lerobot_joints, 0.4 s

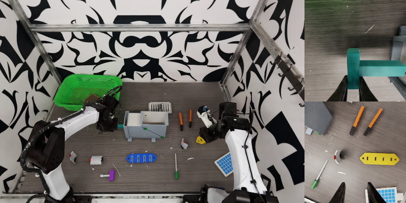R joints -10 69 63 -64 -14 -32, 261 -307 175, 38 17 -91, 42 -91 0, 32. L joints -25 106 76 -47 -4 -21, 349 155 56, 19 0 -98, -5 -100 0, 15. Camera -108 -57 884, 62 -1 -79, -1 -100 1
{"right_j1.pos": -10.1, "right_j2.pos": 68.5, "right_j3.pos": 62.7, "right_j4.pos": -63.6, "right_j5.pos": -14.0, "right_j6.pos": -32.3, "right_grip.pos": 35, "left_j1.pos": -24.7, "left_j2.pos": 106.5, "left_j3.pos": 75.6, "left_j4.pos": -47.0, "left_j5.pos": -4.3, "left_j6.pos": -20.9, "left_grip.pos": 17}

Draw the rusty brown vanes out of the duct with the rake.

{"right_j1.pos": -10.1, "right_j2.pos": 68.5, "right_j3.pos": 62.7, "right_j4.pos": -63.6, "right_j5.pos": -14.0, "right_j6.pos": -32.3, "right_grip.pos": 35, "left_j1.pos": -24.7, "left_j2.pos": 107.4, "left_j3.pos": 72.1, "left_j4.pos": -42.8, "left_j5.pos": -4.5, "left_j6.pos": -20.7, "left_grip.pos": 0}
